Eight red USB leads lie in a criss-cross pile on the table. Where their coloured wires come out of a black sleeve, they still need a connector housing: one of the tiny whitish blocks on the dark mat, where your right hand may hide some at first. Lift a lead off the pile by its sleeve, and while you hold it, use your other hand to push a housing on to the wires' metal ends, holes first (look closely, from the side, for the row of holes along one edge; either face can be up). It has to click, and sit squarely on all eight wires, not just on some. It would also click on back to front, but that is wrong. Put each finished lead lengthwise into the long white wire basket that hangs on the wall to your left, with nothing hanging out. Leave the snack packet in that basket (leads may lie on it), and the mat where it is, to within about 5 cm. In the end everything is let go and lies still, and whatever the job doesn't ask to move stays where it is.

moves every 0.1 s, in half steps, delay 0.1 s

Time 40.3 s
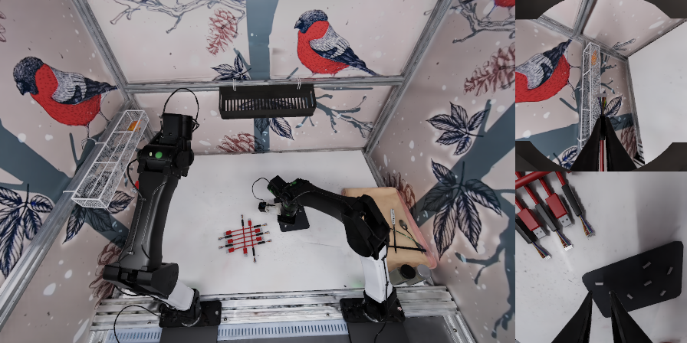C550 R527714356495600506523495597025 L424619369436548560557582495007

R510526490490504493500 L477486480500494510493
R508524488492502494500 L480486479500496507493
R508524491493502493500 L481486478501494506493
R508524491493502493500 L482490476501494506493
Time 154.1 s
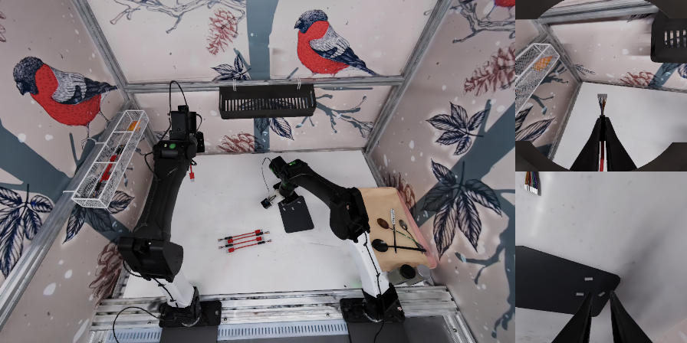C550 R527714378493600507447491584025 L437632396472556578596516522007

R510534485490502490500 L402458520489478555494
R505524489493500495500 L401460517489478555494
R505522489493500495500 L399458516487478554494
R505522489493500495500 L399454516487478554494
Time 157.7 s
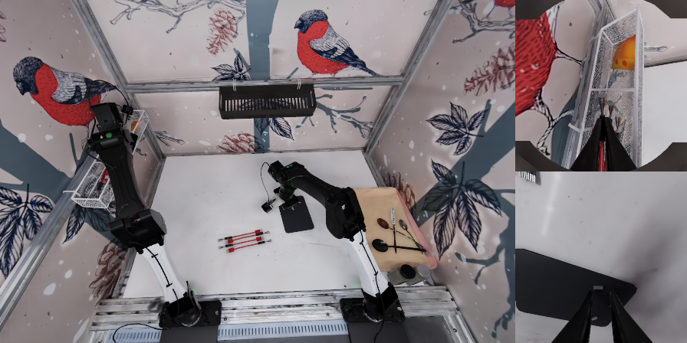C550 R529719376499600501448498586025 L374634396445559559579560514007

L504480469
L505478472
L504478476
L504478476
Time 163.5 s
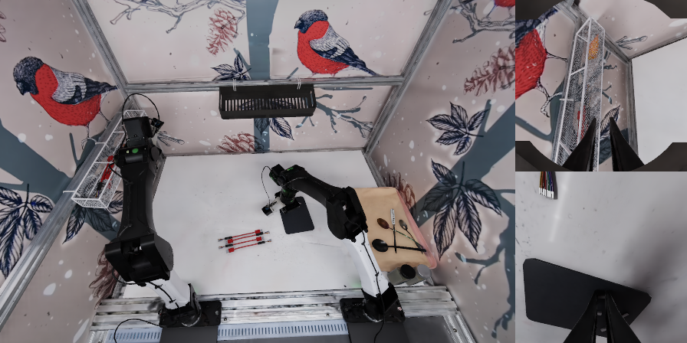C550 R530721369496600495454503589011 L396637383443556559571570503018

R522390479516536545490 L561550478488538489500
R521398476515538546490 L561554481486540488500
R519406472513538548490 L562560480485540487500
R516408472511538548490 L562560480485540487500
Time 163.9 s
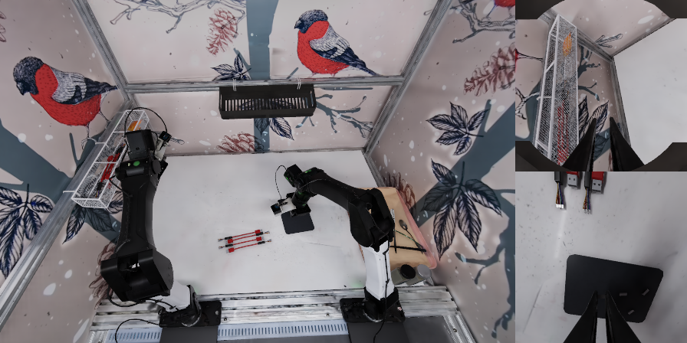C550 R536712361480598494470499595011 L405645377456564563575565486018

R516408472511538548490 L563562478483542486500
R516408472511540548490 L566564475481542485500
R519410469511540548490 L565566472481542485500
R520412467511540548490 L564570466480542484500
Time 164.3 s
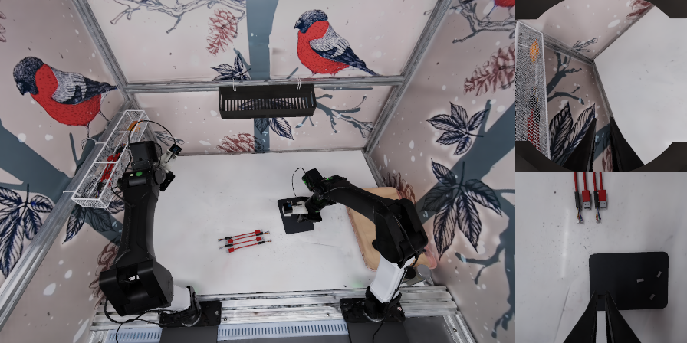C550 R542706352461592497490499600011 L413654372473572564575557468018

R520412467511538548490 L562570465480542484500
R521414466511538548490 L562568465478542483500
R519418469511534544490 L564570463478542483500
R516424472511532541490 L565570462478542483500
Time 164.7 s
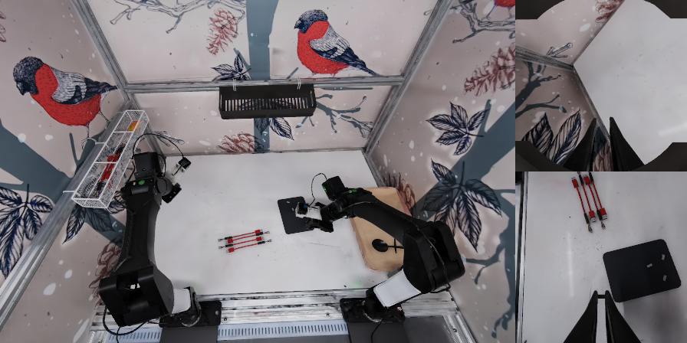C550 R548699342444583503511503599011 L422663366490579560572548449018

R509434487512524532490 L565572457478542483496
R505442493512518525490 L565570457478542483500
R499452504515510517490 L565568457479542481500
R499460509517506511490 L566568456479542481500
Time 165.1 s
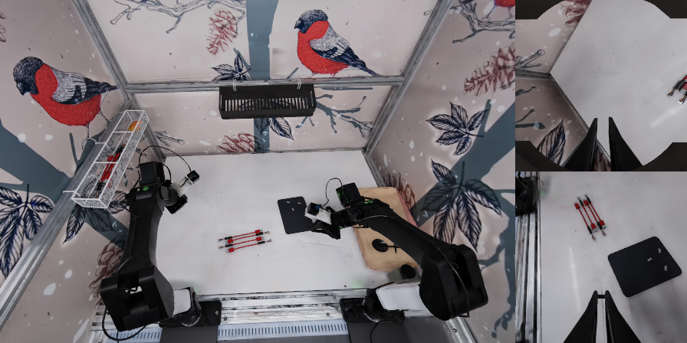C550 R550695338435575509523508597011 L430674359506585552565537433015

R499464512516504508490 L569566455479542481500
R501464513517504507490 L570566454479542481500
R501464513518504505490 L571564452477542480500
R501466513518502505490 L574566451477544480500
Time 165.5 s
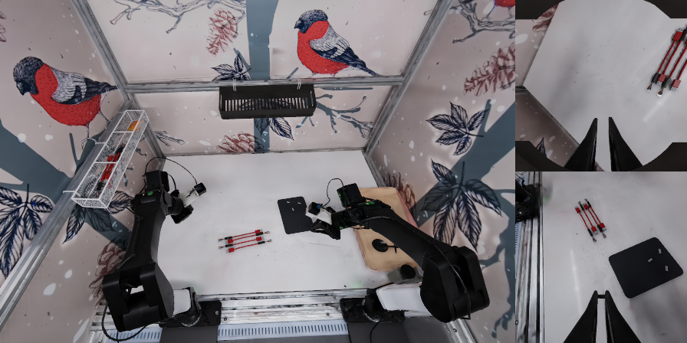C550 R550694337433574510524509597011 L437683353520589542555525420015

R500470510517502504490 L574570451476544479500
R502480508511502502490 L574574449474544478500
R501492503 L574578449471544478500
L571572449473542479500
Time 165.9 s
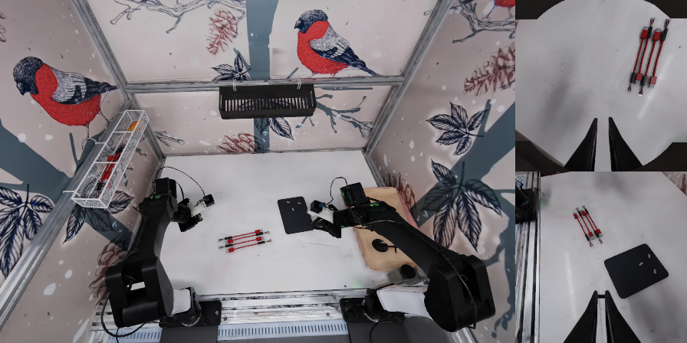C550 R550690339432571515525503597011 L445692346533590529541515410015

L556552461479532481500
L550548466482526483500
L545544473484522484500
L545546473483520486500
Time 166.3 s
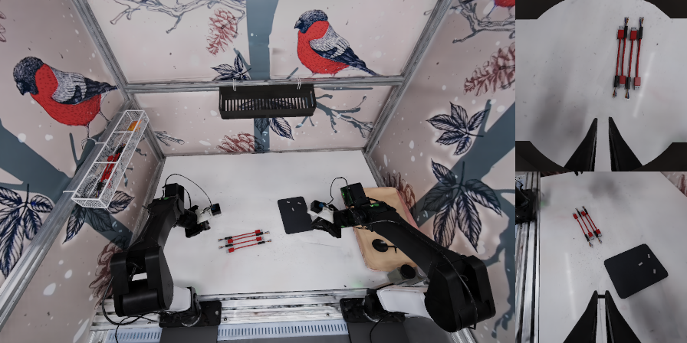C550 R550690339432571516525503597012 L452700342541590518528506404015

L537538477486516488500
L533532484488512489500
L531530487490510490500
L530530489490508490500
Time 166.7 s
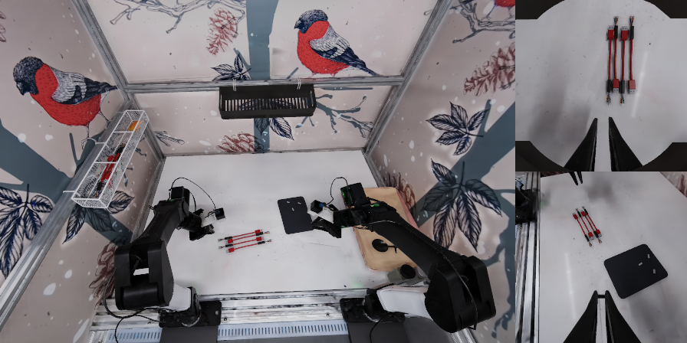C550 R550690339432571516525503597012 L455704340543589513523503403015

L529532486490508490500
L526530486490506490500
L523524487490506490500
L523524487488504492500
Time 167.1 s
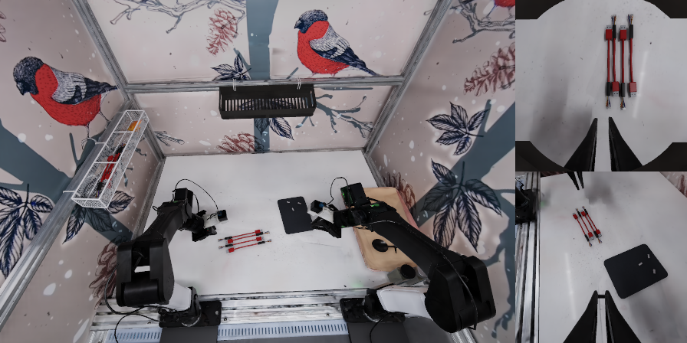C550 R550690339432571516525503597012 L457707340544589513521504402015

L523524487487504491500
L523524484487504491500
L520520485487502491500
L518516484487502491500
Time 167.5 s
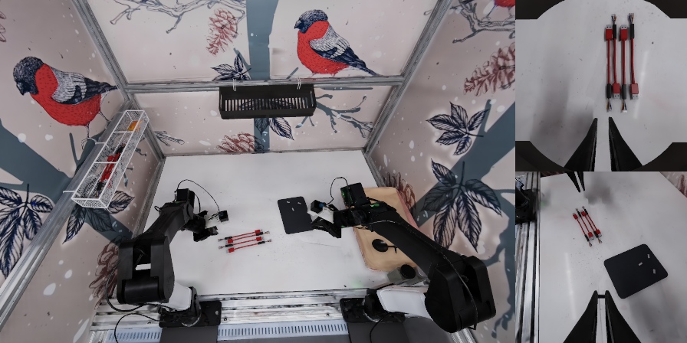C550 R550690339432571516525503597012 L458708341544589513520504402015

L518514484487502491500
L518514484487504491500
L518514484486504493500
L514512483487502494500
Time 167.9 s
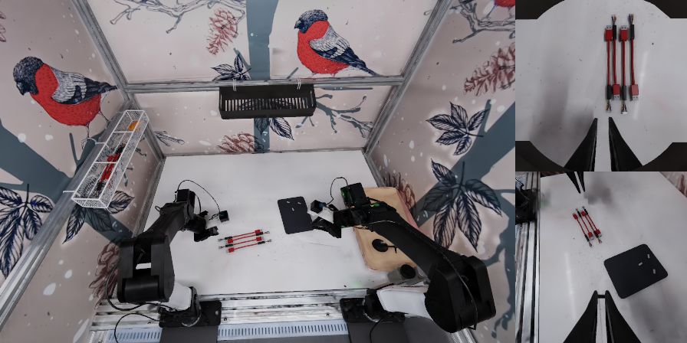C550 R550690339432571516525503597012 L458709341545588512520503402015

L510504490493502495500
L505500493
L502500494
L501500496
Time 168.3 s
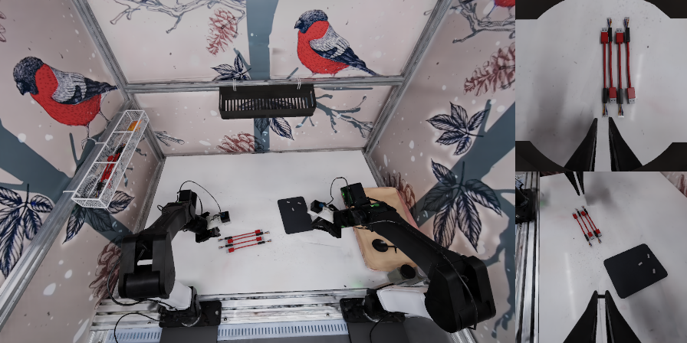C550 R550690339432571516525503597012 L460710340547588509519500402015

hold
hold
hold
hold
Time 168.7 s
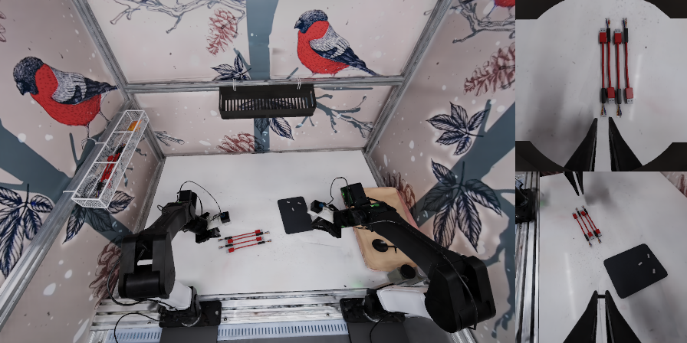C550 R550690339432571516525503597012 L460710339548588508519498402015

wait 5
L507510505
L513518509504498501500
L524530514509498501500
L528536519511496502500
L525532527513496502500
L515530527511494502500
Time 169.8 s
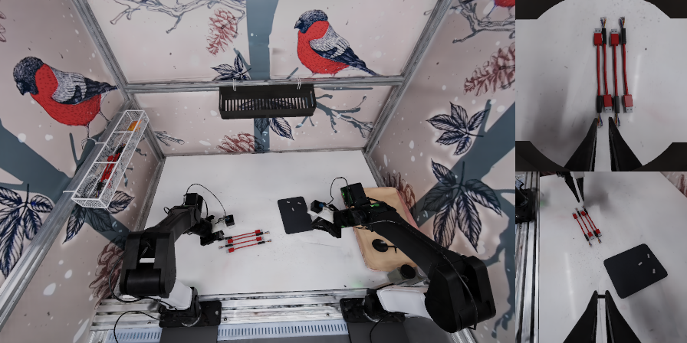C550 R550690339432571516525503597012 L465714338548587507518498402015

L506526526508494503500
L501522520505494503500
L498520513502496504500
L495520507499496504500
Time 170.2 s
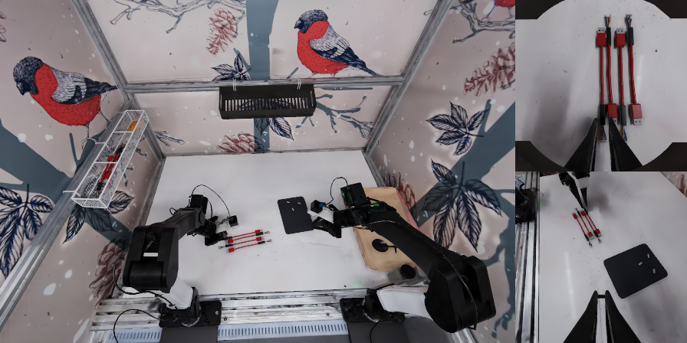C550 R550690339432571516525503597012 L467718340549587509519500402015

L495520504
L494518501499498504500
L494516501497498505500
L494516501497498505500
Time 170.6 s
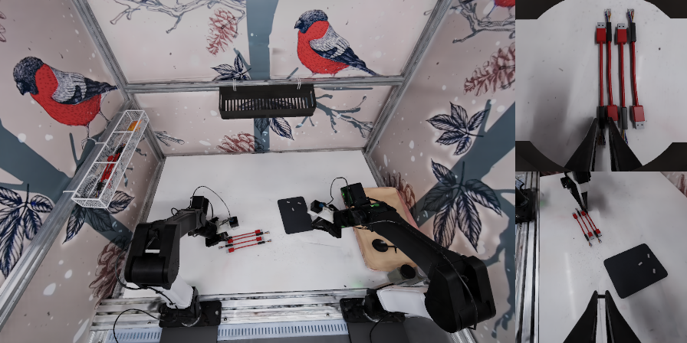C550 R550690339432571516525503597012 L467721339549587507519498402015

L493512503
L494510505
L493510503
L493510503
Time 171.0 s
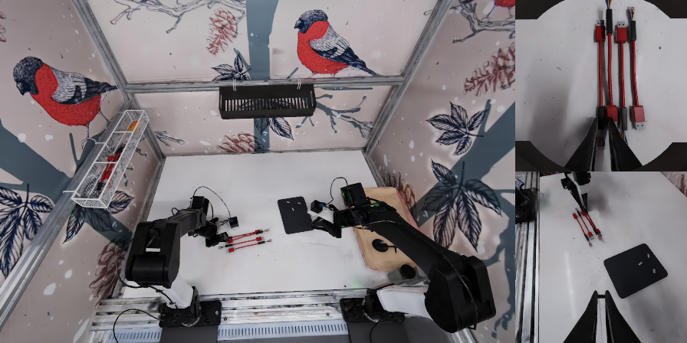C550 R550690339432571516525503597012 L467721339549587507519497402015

L493510503
L493510503
L495510504
L493510503
L493510503
L493510503
L493510503
L493508503
L493510503
L493508507
L495506511
L494504515
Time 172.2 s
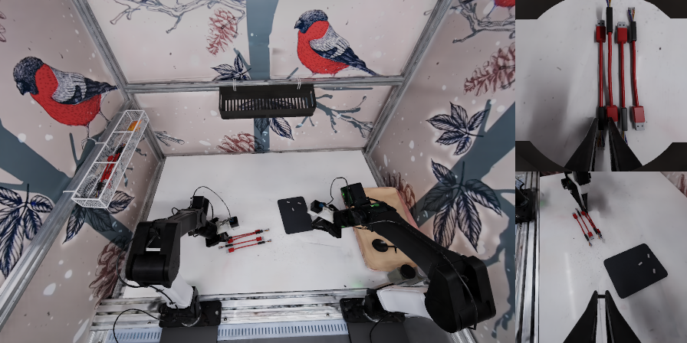C550 R550690339432571516525503597012 L467721339549587506520496402015

L492502519501498506500
L493506517504500505500
L492510516505500506500
L492508516505500506500
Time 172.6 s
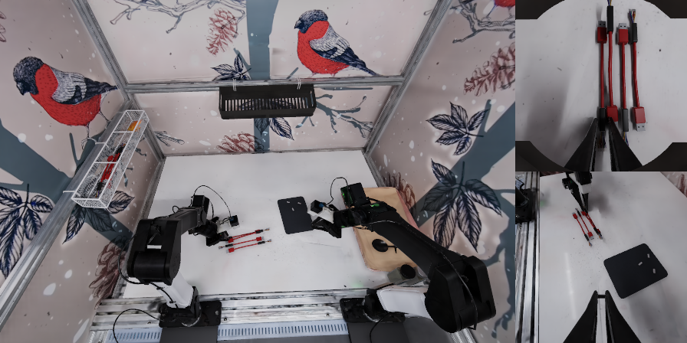C550 R550690339432571516525503597012 L467721340549587505520494402015

L492508516505500506500
L492508516505500506500
L490508515507500507500
L491508513507500507500
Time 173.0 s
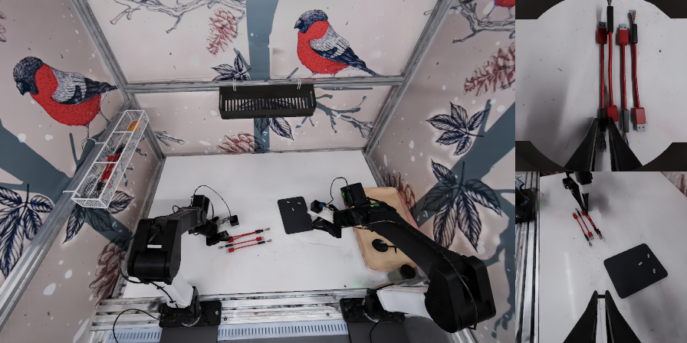C550 R550690339432571516525503597012 L467721340550587505520494402015

L491508513507498507500
L491508513507498507500
L490508515507500507500
L491508513507500507500
L491508513507500507500
L490508515507500507500
L491508513507500507500
L491508513507500507500
L495486514511500505500
L498464513514500500500
L498466513514500500500
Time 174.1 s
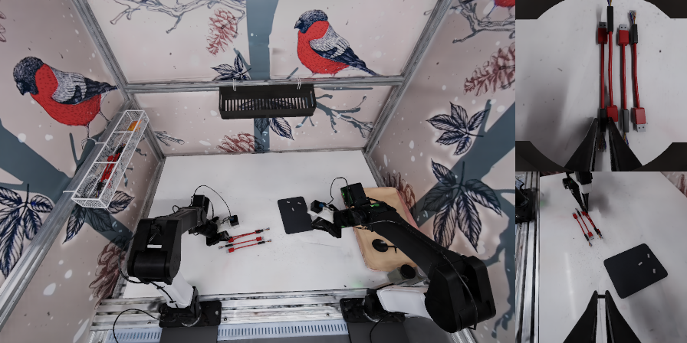C550 R550690339432571516525503597012 L468721340550587505520494402015

L499468512514500500500
L499476512512500501500
L499480509509500501500
L500482507509500501500
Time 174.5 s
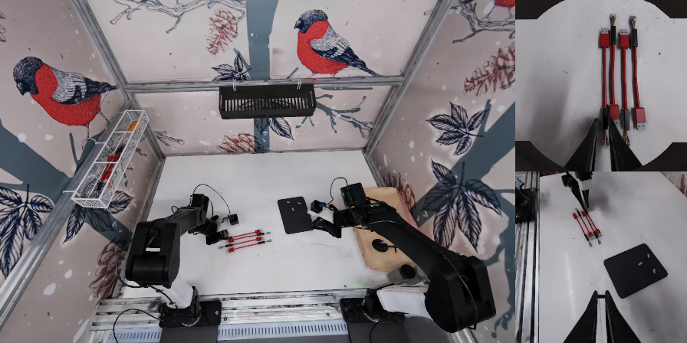C550 R550690339432571516525503597012 L468719341550586507520497402015

L500482507509500501500
L498484506507500500500
L498492503
hold
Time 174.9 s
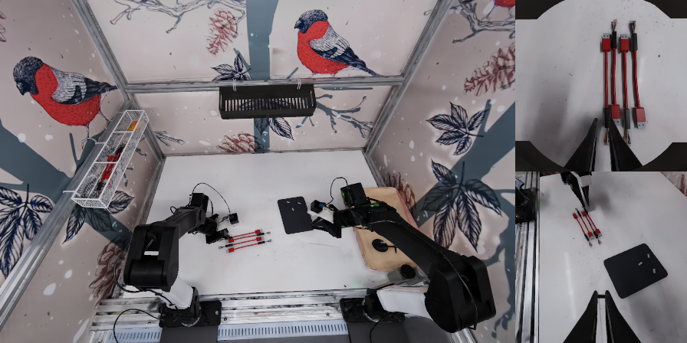C550 R550690339432571516525503597012 L468717342550586510520500402015

hold
L495502504505498503500
L493504507509496508500
L492512504507496507500
L493516503504496508500
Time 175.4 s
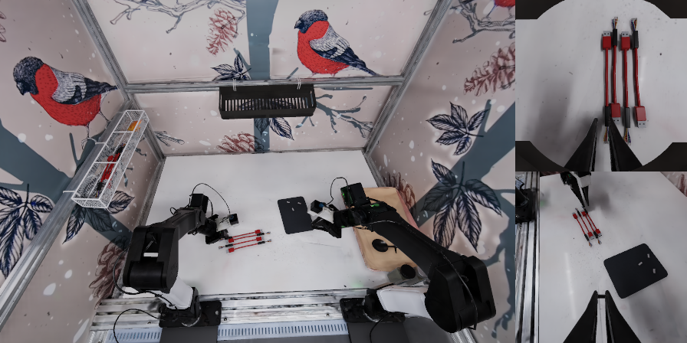C550 R550690339432571516525503597012 L467717342548587512520502402015

L497514505
L498516503501498503500
L500518500497500501500
L501522496494500501500
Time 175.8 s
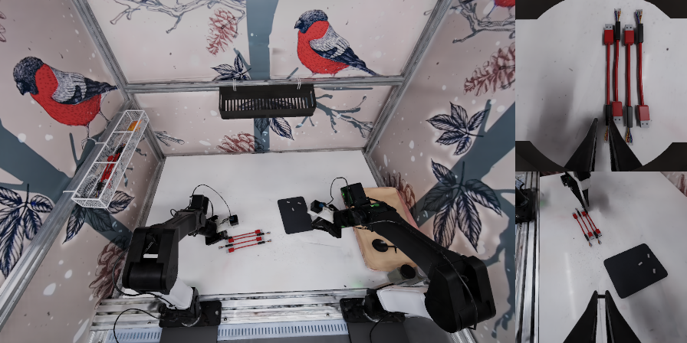C550 R550690339432571516525503597012 L466719342546588513521504402015

L502526494490500500500
L500528493490500500500
L501524496493500500500
L501516498
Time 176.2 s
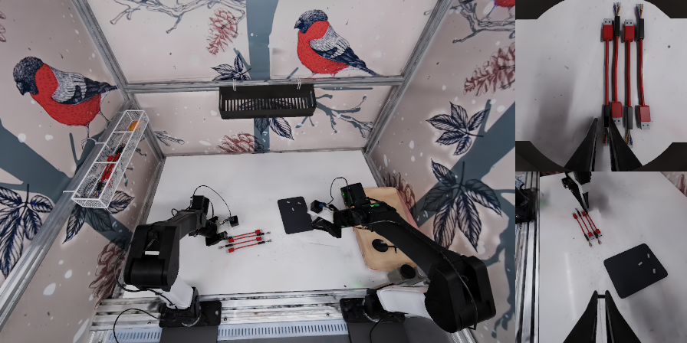C550 R550690339432571516525503597012 L466720341546588511521501402015

L501516498
L501516498
L501516498
L501516498
L501516498
L499514497
L498514496
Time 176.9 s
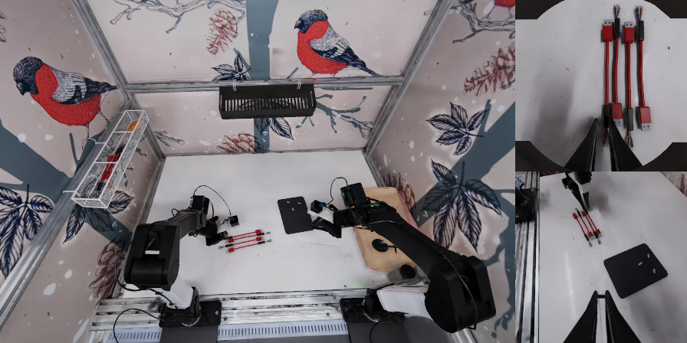C550 R550690339432571516525503597012 L467721341547588511521501402015

L498516496
L498516496
L498514496
L496516495495500504500
L498490503506500502500
L499464512514500500500
L499466512514500500500
L499468512513500499500
L501482506507500500500
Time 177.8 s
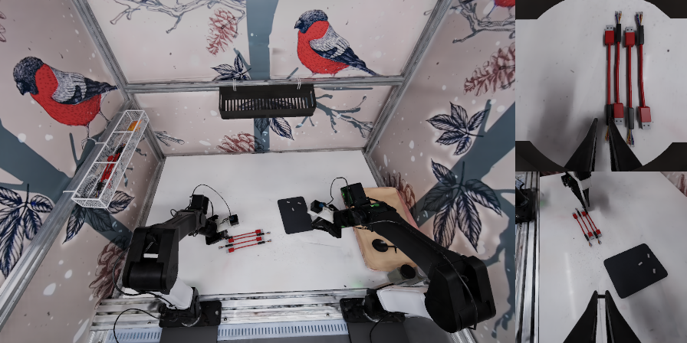C550 R550690339432571516525503597012 L467718342547587515521505402015

L501488503
L501488503
L501488503
L501490503
L499492502
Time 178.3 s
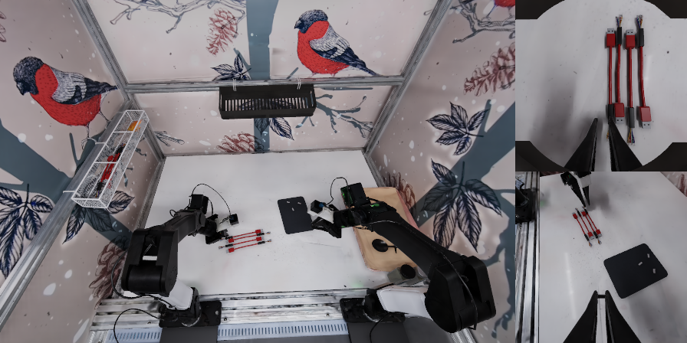C550 R550690339432571516525503597012 L467717343547587516521507403015

hold
hold
L502504497503498502500
L503510495507494505500
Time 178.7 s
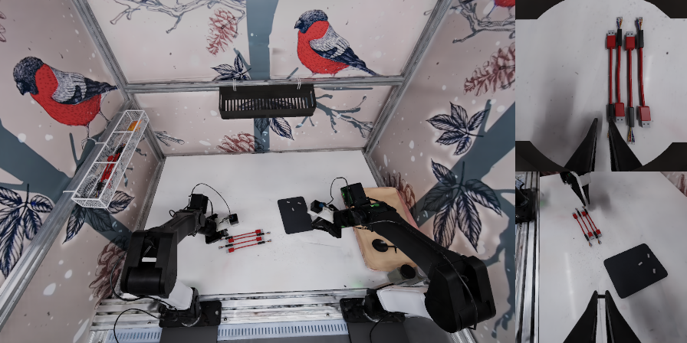C550 R550690339432571516525503597012 L467716343547587517521507403015

L503518492504494505500
L501520496501494503500
L498516506
L499518504497496501500
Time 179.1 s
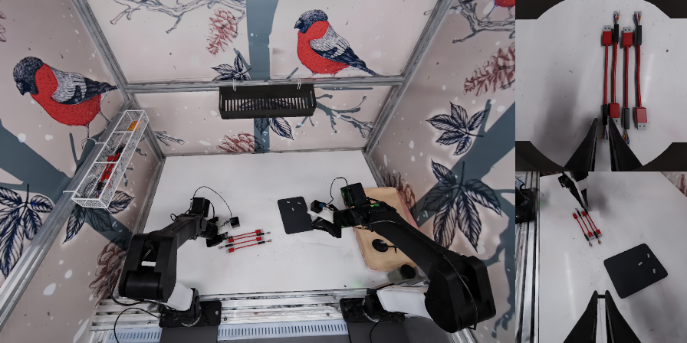C550 R550690339432571516525503597012 L467718341544588518523509403015

L498524499494498501500
L499528494492498502500
L500528493492498502500
L500528493492500502500
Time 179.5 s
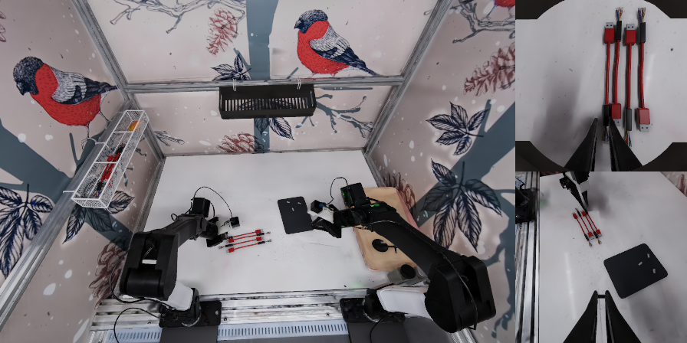C550 R550690339432571516525503597012 L467719341544588518524508403015

L501524496493500500500
L501520496
L501514498
L500512500
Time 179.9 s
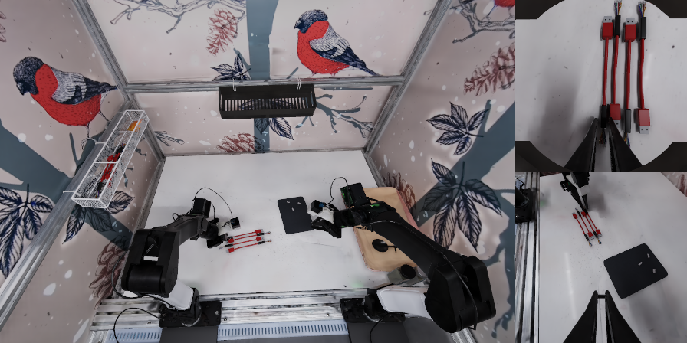C550 R550690339432571516525503597012 L467721340544589516524505403015

L500512500
L500512500
L500510500
L500506500
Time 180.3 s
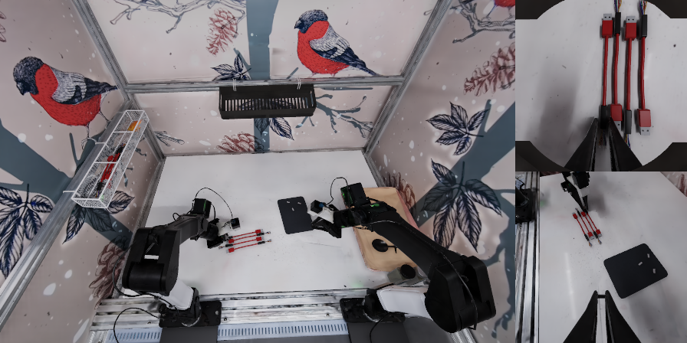C550 R550690339432571516525503597012 L467722340544589515524504403015

hold
hold
hold
hold
